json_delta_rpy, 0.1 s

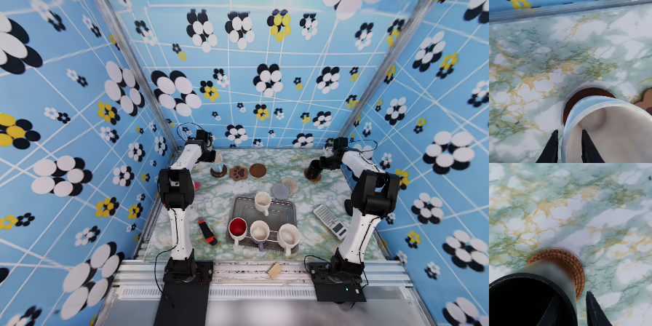R 514 -399 90, 43 -4 -90, -10 -99 0, 24. L 555 283 105, 44 -5 -90, -11 -99 0, 23. Camera -46 67 798, 64 1 -77, 0 -100 -1

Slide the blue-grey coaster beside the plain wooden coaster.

{"right": {"position": {"x": -6.0, "y": 1.2, "z": 13.3}, "rotation": {"roll": 0.4, "pitch": 0.9, "yaw": 0.2}, "grip": 0.26}, "left": {"position": {"x": -5.8, "y": 0.8, "z": 17.7}, "rotation": {"roll": 0.0, "pitch": 0.0, "yaw": -0.2}, "grip": 0.26}}
